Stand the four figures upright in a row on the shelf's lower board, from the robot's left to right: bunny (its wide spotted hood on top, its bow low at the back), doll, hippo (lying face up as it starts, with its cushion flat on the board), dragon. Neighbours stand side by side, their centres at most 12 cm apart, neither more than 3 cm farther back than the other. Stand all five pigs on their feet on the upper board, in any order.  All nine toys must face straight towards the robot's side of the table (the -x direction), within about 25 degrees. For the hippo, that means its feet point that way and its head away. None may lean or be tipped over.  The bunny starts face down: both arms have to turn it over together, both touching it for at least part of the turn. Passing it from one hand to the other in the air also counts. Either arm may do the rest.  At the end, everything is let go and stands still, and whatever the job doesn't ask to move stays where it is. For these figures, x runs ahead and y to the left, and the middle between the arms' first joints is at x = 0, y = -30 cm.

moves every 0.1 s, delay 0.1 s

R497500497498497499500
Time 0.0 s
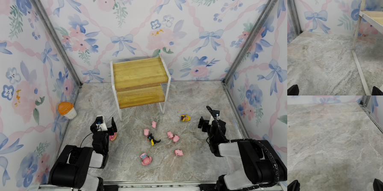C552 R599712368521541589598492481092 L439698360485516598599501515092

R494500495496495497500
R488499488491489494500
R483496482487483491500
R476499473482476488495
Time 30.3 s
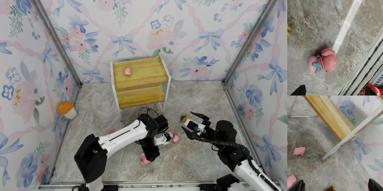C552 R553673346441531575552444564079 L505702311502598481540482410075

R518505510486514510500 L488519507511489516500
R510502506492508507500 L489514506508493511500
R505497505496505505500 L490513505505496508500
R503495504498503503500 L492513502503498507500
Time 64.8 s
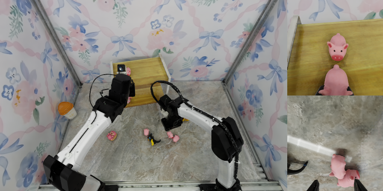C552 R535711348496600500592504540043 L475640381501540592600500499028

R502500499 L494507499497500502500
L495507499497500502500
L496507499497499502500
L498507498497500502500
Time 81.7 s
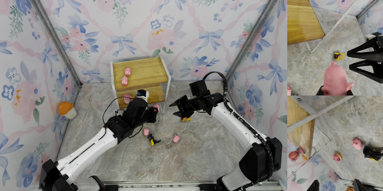C552 R536676361440575527543559432045 L510658352553551567583454470026

R574556521483549476506 L436446512523484531500
R573560524485549475500 L435451513521484534500
R562559521487541478500 L450463524515486529500
R552554518490534481500 L465472533511489524500
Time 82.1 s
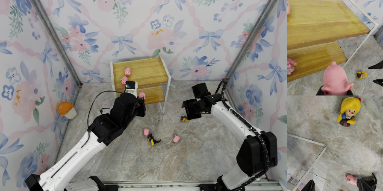C552 R556694368473591531518537409054 L492638356531541586595482474026

R536541511493523487500 L484486548506494517500
R523530506496515492500 L499500559502497512500
R514515503499508495500 L506510559500499508500
R509506502500505497500 L510509554500500504500
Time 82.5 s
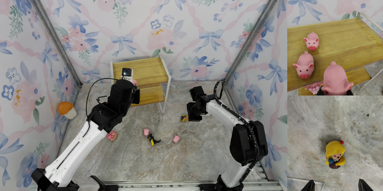C552 R566708371491596526503526404054 L485632369516538591599499483026

R507502502501504498500 L510506539
R506502501500503498500 L509503529504502499500
R506502501500503498500 L507508518503502499500
R506502500500503498500 L506514513
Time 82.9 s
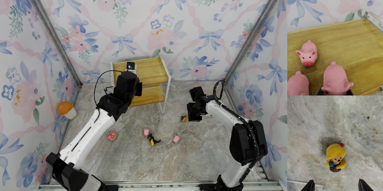C552 R567709371492596527502527404054 L486635380514538591599502484026

R505502500500503498500 L505521510
R504502500 L504523508498501501500
R502502499 L504515507
L503510507
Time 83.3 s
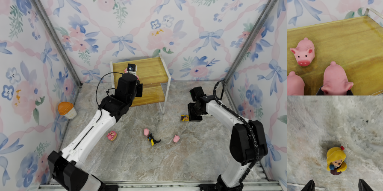C552 R568709371495596527500527404054 L487639381514538591599502484026

L503509506
L503509506
L503507505
L503507505
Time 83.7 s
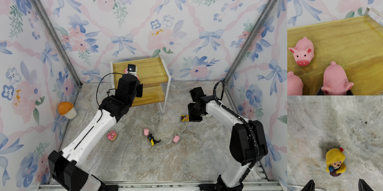C552 R568709371495596527499527404054 L487639382514538591599502484026

L503507505
L502507505
L502507504
L502507503
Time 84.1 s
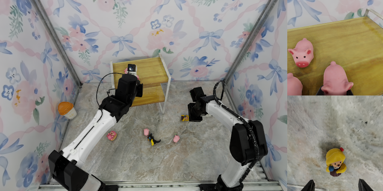C552 R568709371495596527499527404054 L487639382515537592599501484026

L502506502
L501504501
L501503500
L500503500
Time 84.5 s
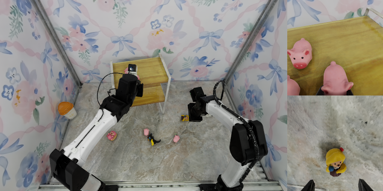C552 R568709371495596527499527404054 L487640383515537592599501484026

L500503500
L500503500
L500503499
L500503499
L500503500
L500503499
L500503499
L500503499
L500502500
L500501499
L500500499498500501515
L500500499498500501515
L500499500499500500510
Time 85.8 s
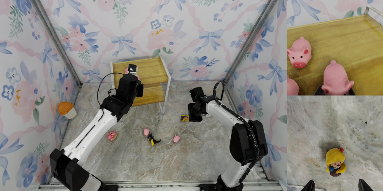C552 R568709371495596527499527404054 L488641383515538591599502483036

L500496499
L499494497
L500493495
L499488487
L498484480
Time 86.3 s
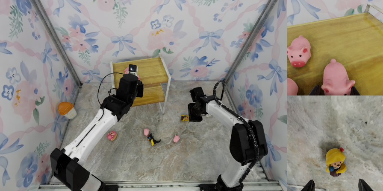C552 R568709371495596527499527404054 L488641383515539591599502483040

L492478468
L488473457500499500500
L476477453
L465484454501496499500
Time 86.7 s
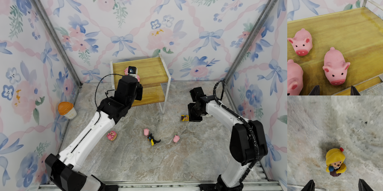C552 R568709371495596527499527404054 L486639376516543589598503481040

L453505461500494499507
L449519469499494500507
L445532476498494500512
L448532478499496499508
